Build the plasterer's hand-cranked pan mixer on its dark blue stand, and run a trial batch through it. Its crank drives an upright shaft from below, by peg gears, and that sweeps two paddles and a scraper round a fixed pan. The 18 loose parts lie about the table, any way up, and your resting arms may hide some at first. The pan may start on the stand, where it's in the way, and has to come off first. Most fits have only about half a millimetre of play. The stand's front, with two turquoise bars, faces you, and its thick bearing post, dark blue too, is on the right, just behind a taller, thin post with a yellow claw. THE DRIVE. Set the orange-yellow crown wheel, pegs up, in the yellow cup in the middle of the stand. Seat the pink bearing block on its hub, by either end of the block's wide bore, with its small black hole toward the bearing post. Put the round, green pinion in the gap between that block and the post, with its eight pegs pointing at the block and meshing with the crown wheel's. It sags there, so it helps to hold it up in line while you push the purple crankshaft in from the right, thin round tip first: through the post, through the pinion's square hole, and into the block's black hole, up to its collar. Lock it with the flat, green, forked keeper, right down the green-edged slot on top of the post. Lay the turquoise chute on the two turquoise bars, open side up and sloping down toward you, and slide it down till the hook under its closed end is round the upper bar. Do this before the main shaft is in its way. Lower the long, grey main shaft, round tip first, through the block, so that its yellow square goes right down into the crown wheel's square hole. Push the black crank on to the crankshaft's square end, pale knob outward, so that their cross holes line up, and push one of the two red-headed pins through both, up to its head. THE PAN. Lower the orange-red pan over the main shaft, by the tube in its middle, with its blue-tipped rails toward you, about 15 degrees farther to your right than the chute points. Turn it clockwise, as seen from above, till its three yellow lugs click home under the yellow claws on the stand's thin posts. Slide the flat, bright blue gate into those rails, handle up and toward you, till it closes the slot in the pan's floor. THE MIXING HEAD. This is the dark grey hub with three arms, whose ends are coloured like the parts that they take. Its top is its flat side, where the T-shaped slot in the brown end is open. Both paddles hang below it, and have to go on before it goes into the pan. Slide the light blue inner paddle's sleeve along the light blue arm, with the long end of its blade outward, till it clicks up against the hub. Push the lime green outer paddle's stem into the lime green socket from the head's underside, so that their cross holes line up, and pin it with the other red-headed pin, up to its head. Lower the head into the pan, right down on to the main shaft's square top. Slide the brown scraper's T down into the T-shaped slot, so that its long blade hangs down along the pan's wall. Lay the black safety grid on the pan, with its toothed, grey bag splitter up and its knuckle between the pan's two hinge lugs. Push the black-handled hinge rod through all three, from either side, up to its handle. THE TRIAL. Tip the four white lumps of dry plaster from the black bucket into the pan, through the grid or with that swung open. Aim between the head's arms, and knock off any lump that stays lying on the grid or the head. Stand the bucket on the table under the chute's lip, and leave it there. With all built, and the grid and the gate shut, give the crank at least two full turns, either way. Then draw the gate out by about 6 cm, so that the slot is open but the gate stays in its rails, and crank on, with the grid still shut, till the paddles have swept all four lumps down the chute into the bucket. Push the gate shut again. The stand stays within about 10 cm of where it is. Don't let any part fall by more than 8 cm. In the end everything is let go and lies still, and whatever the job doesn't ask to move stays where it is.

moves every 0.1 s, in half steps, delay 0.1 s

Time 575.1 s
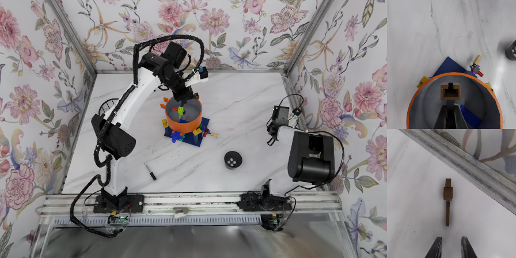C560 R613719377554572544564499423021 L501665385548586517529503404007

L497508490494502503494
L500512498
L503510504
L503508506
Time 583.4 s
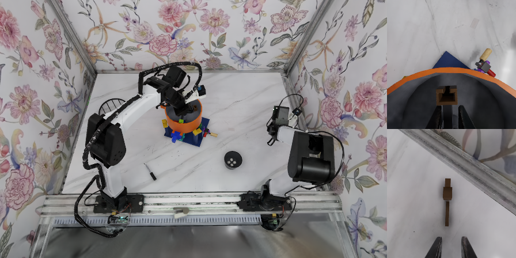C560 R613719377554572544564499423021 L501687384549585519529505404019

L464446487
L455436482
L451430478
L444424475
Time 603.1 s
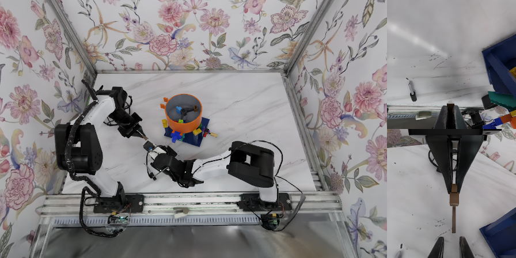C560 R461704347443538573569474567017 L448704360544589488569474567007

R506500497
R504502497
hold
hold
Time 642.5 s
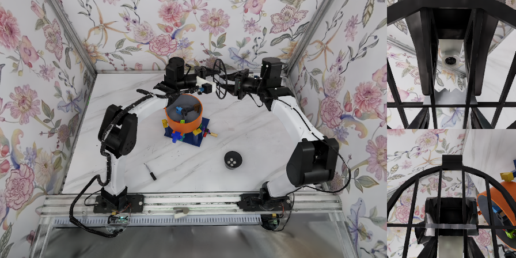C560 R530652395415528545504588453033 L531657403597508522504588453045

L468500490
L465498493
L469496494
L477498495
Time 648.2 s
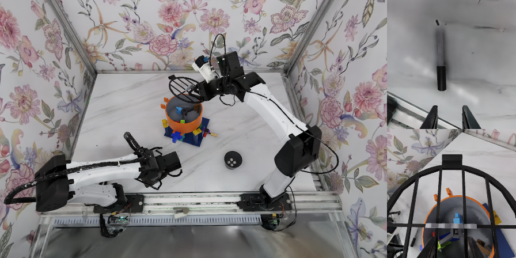C560 R501658384425559529555533577033 L463716319491597521583495556026

R484558484541456456490 L472506504505496520500
R488562485533462463490 L468504502503498522500
R495564493523476473490 L466506499503500522500
R499572496512486480490 L466506499503500522500
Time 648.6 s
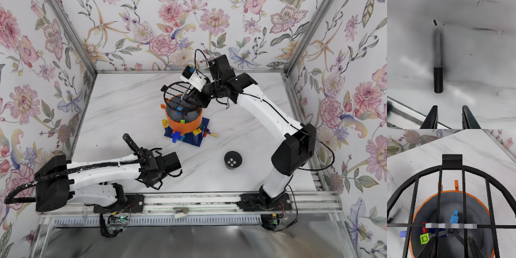C560 R498663380429566526539505592033 L463716320493597523582493557026

R502568502504494485490 L465506497501500522500
R499550506503498492490 L469506496498500518500
R495528509 L477502495498500512500
R495518507 L485500496499500508500
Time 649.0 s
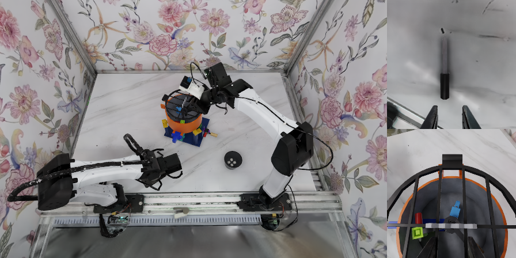C560 R499672379432570524535501594033 L460717320486596524582498557026

R497514504 L492500497
R498514502
R498516502
R498514500
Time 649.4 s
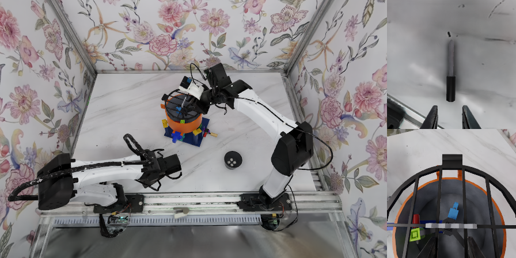C560 R498672380432569526535499594033 L459717320483596524582500557026

R500514500
R500514502
R500512502
R500510500
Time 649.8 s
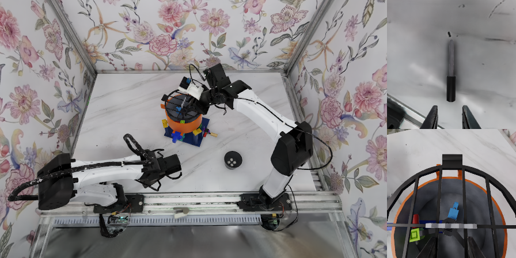C560 R498673380433570526535499594033 L459717320483596524582501557026

R502504500
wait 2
R502502498
R501502496
R501504496498498500490
R499504494
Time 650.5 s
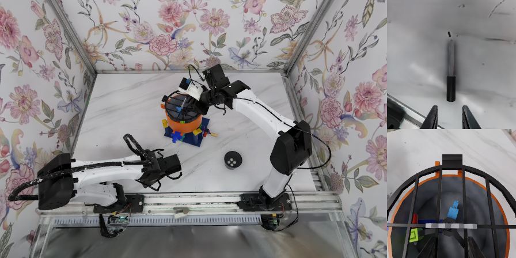C560 R498674380433570525535499594033 L459717320483596524582501557026

R499502494
R499502494500496500490
R499500496
R497498496
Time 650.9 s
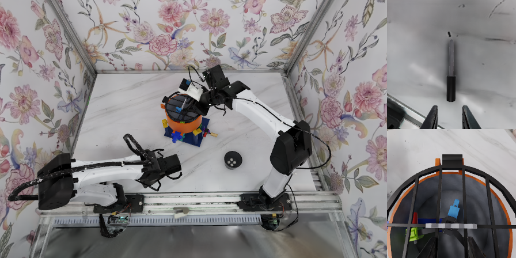C560 R499676380434571525535500594033 L459717320483596524582501557026

R497498496
R497498496
R497498496
R497498496
R497498496
R497498496
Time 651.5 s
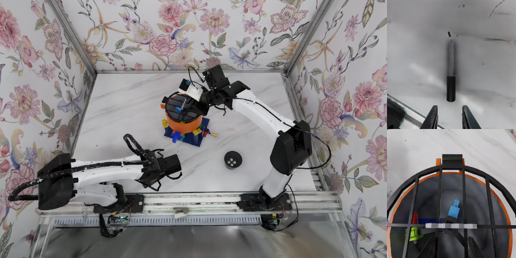C560 R498675380434571525534499594033 L459717320483596524582501557026

hold
hold
hold
hold
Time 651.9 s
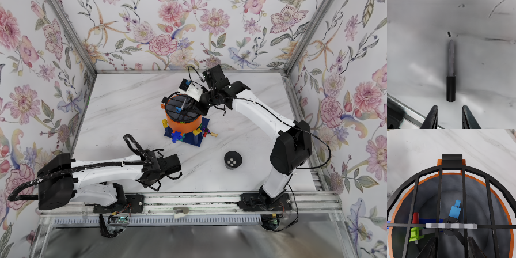C560 R498675380433571524533500594033 L459717320483596524582500557026

R497500496
R495502493
R495504495
R498504498
R500504500
R502506502
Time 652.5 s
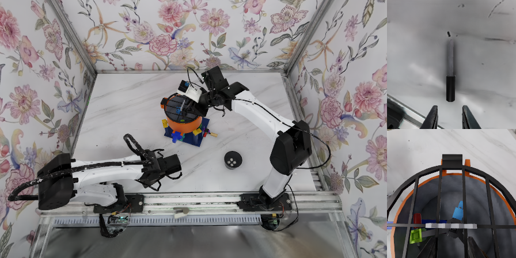C560 R497676379433570523532500595033 L459717320483596524582500557026

R504508499
R504510499
R506512499
R506512499
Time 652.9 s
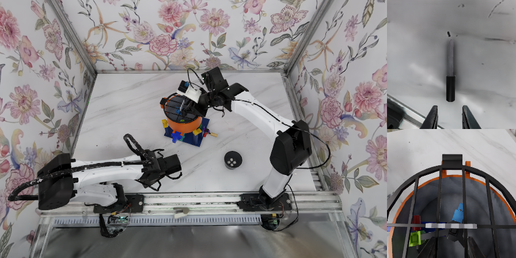C560 R496677379432569523532499595033 L459717320483596524582500557026

R508514499
R508516499497502494490
R510518497497504494490
R510520497497504494490
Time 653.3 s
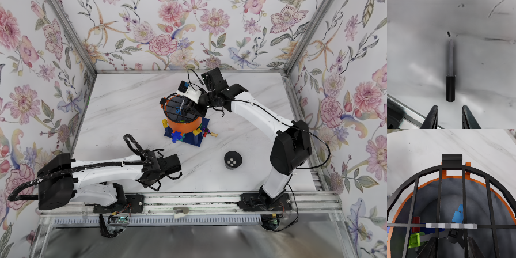C560 R496677379431568523531499595033 L459717320483596524582500557026

R510520497497504494490
R512518496495504493490
R512518496495504493490
R514518496495504493490
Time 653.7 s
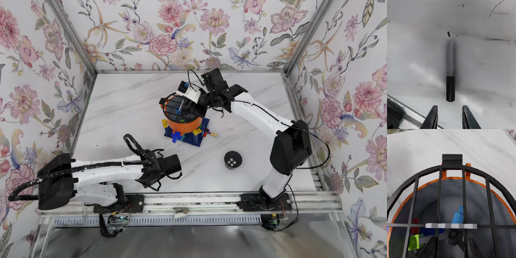C560 R496677379430568524531499595033 L459717320483596524582500557026

R514518496495504493490
R512518496495504493490
R512518496495504493490
R512516496495504493490
R511516494495504493490
R511516494495504493490
R500500500500500500490
R500500500
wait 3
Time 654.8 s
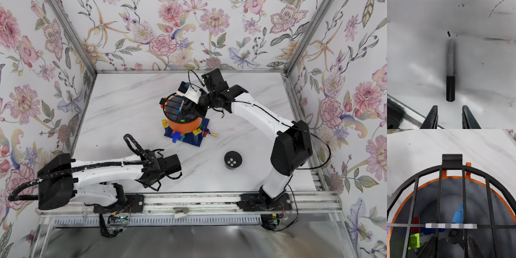C560 R496677379430568524531498595033 L459717320483596524582500557026

hold
R502500502498502498490
R506498501496502497490
R506496501493504495490
R508492503491504495490
R506492503491504495490
R507496505492502497490
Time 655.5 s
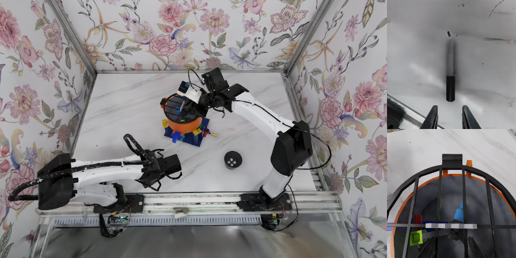C560 R497677378432569523532500595033 L459717320483596524582500557026

R503498508494502499490
R503500510494502501490
R502502514494502503490
R504502516494502503490
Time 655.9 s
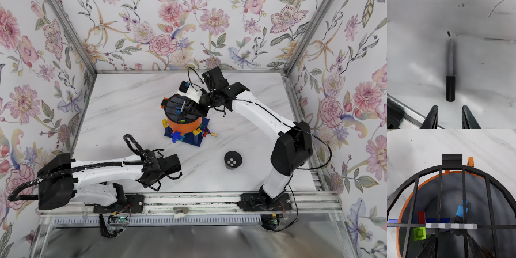C560 R498676377433571521532502595033 L459717320483596524582500557026

R505504520
R503506520
R498506516500500500490
R496508515
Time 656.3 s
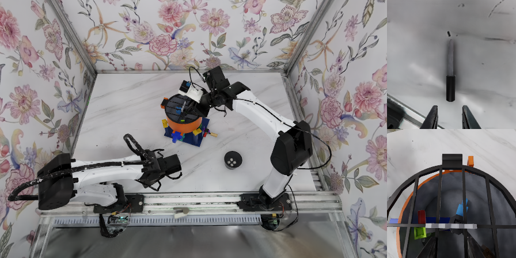C560 R498676377432570520532504595033 L459717320483596524582500557026

R496508515
R496510515
R496508515
R496510515
R496508515
R496508515
R498508512
R499508510
R501508508
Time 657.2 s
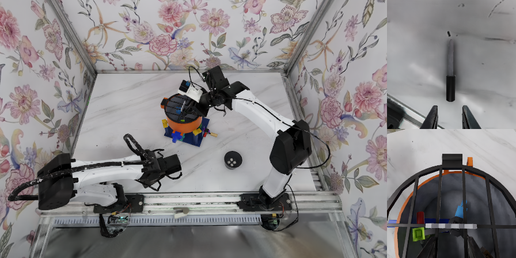C560 R498676378432570520531504595033 L459717320483596524582500557026

R501508508
R503508506
R503506506
R503506506
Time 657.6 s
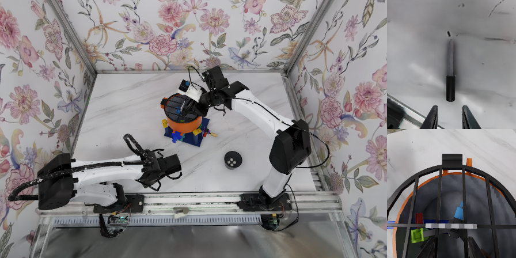C560 R497677378431570520531504595033 L459717320483596524582500557026

R503504506
R504500503
R504496503
R504492503
R509492505
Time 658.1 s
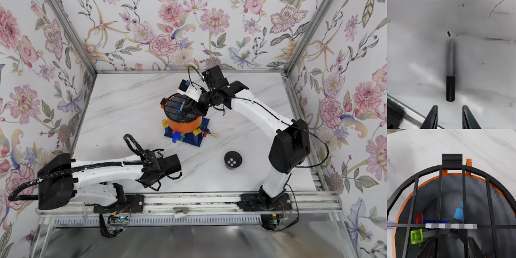C560 R497676379432570520531504595033 L459717320483596524582500557026

R511492507
R509492507
R509492507
R509492507
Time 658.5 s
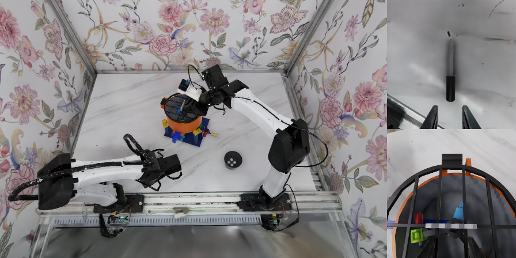C560 R497676379432571519531504595033 L459717320483596524582500557026

R509492507
R509492505
R507492505
R505492505
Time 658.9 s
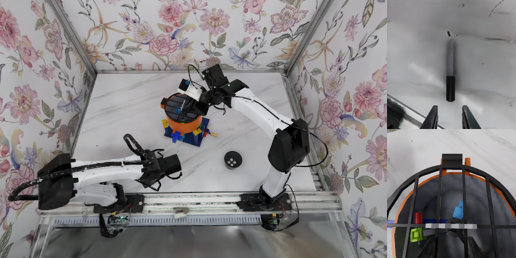C560 R498676379432571519531504595033 L459717320483596524582500557026

R503494504
R500494502
R496490503
R490480503507498507490
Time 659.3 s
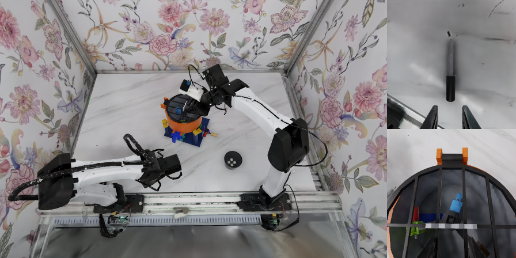C560 R500678379435574519533505594033 L459717320483596524582500557026

R492480503507498507490
R492480503507498507490
R492482503507498507490
R492482503507498507490
R492482503507498507490
R492482503507498507490
R492482503507498505490
R494482503505500505490
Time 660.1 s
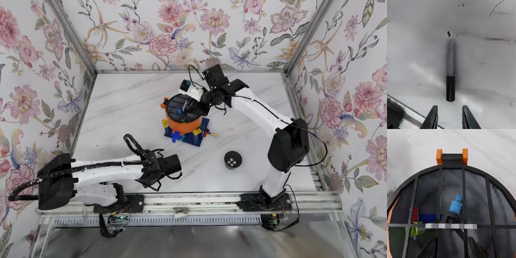C560 R499678379434573519533504594033 L459717320483596524582500557026

R496484501504500503490
R496486501
R498490498
R500496498
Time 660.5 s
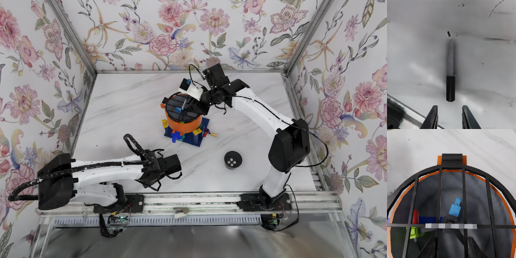C560 R499676380433571521532503595033 L459717320483596524582500557026

hold
R501504496
R501504496
R502504498490502501490
R502504500484502504490
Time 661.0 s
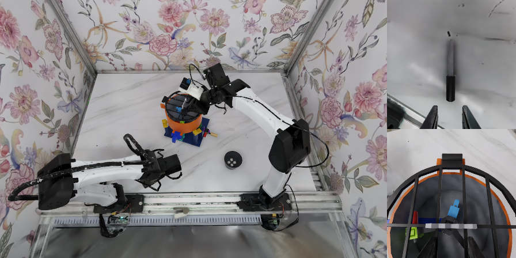C560 R499675380433571522533502595033 L459717320483596524582500557026

R500506498480502505490
R498506498481502507490
R496512499484500504490
R493518495486500502490
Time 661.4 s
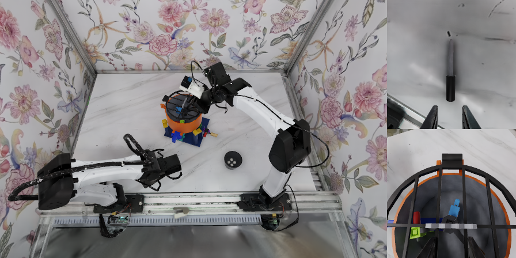C560 R499674380432570521534506594033 L459717320483596524582500557026

R493520493488498502490
R493520491488498502490
R491524491492496499490
R493526491496496499490
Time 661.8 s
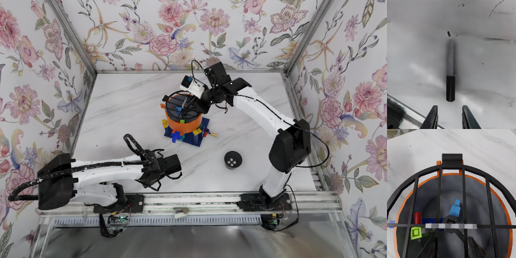C560 R499674380432570520535508593033 L459717320483596524582500557026

R493530493499498496490
R495530495503498496490
R494524499507498495490
R497524496509498495490
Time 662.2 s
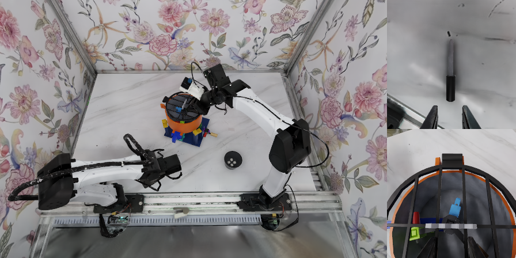C560 R499676380432570521536507593033 L459717320483596524582500557026

R499526496507498493490
R499528496507498493490
R499526496505498491490
R501526496503498492490
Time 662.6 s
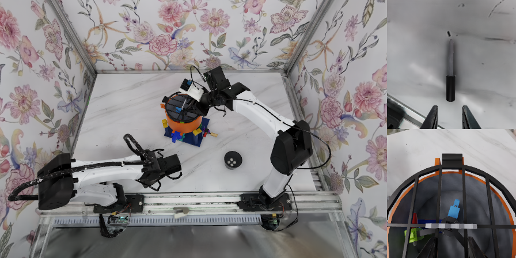C560 R498677380432569524536502593033 L459717320483596524582500557026

R501524496499498492490
R503524496497498492490
R503524494497498494490
R503524494497498494490
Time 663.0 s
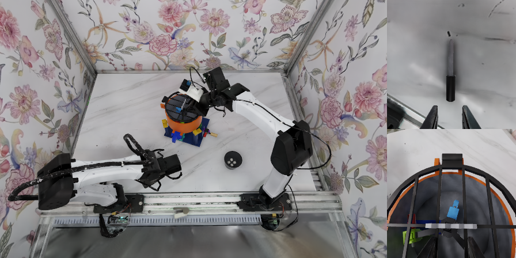C560 R498677380432569525535500594033 L459717320483596524582500557026

R503524494497498494490
R503522494495500493490
R505522493495500493490
R505522491493500495490
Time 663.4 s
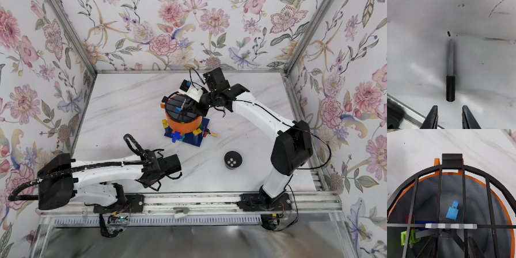C560 R498677381432569526535499594033 L459717320483596524582500557026

R505520491493500495490
R505520491493500495490
R505520491493500495490
R505520491493500495490
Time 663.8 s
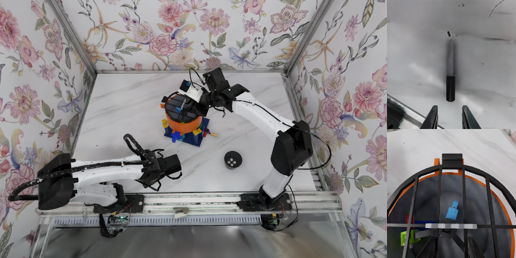C560 R498677381432568526535498594033 L459717320483596524582500557026

R500500500500500500490
R500500500
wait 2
R502500498500500498490
R502496498501500496490
R502494498503500494490
R502492498505500491490
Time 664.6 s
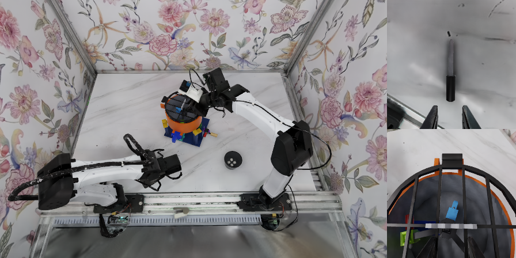C560 R498677381432569527535497594033 L459717320483596524582500557026

R502490500505500491490
R504488499505500491490
R506492499509500493490
R506494497513500492490
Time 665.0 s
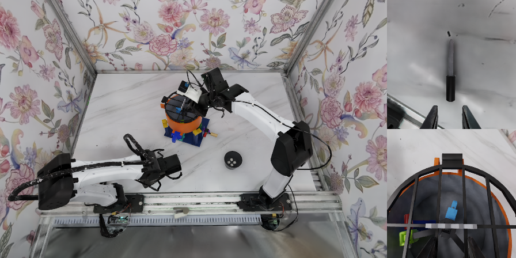C560 R498677381435570529534493594033 L459717320483596524582500557026

R505496495511500494490
R503498494505500495490
R500490500
R500490500
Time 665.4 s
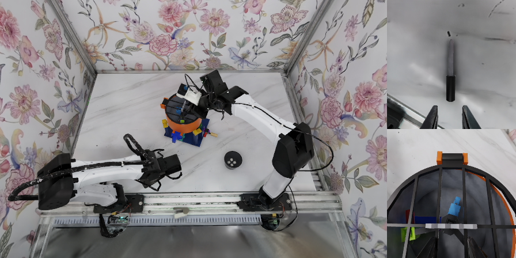C560 R498678379437572530534490594033 L459717320483596524582500557026

R500488500506500501490
R498490500
R498490500
R498490502
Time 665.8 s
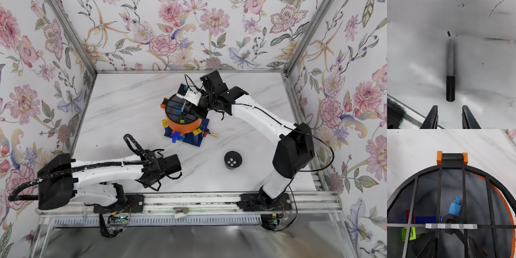C560 R498678379438572531534490593033 L459717320483596524582500557026

R498490502
R498490502
R498490502
R498490502
R498490502
R498490502
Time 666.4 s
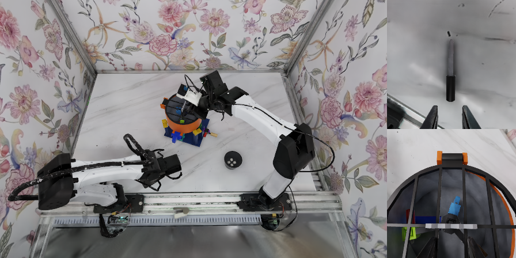C560 R498678379438572531534489593033 L459717320483596524582500557026

R498492502
R498492502
R499492504
R499492504
